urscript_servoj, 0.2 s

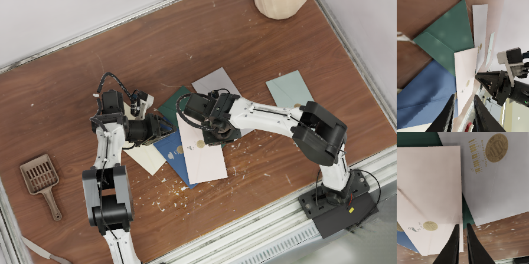R joints 39 112 79 -54 3 54, 281 -81 28, 0 -2 -100, -25 -97 2, 13. L joints -18 125 86 -45 55 -7, 357 45 53, -20 -80 -57, -14 -55 82, 34. Camera -50 149 1398, 26 -13 -96, -43 -90 0
servoj([0.6825, 1.9566, 1.3781, -0.9341, 0.0587, 0.9350]) # right
rq_move(217) # right
servoj([-0.3209, 2.1786, 1.5013, -0.7834, 0.9581, -0.1251]) # left
rq_move(159) # left

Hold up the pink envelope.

servoj([0.6857, 1.9683, 1.3377, -0.8747, 0.0582, 0.9296]) # right
rq_move(219) # right
servoj([-0.3341, 2.1837, 1.4983, -0.7645, 0.9546, -0.1348]) # left
rq_move(156) # left
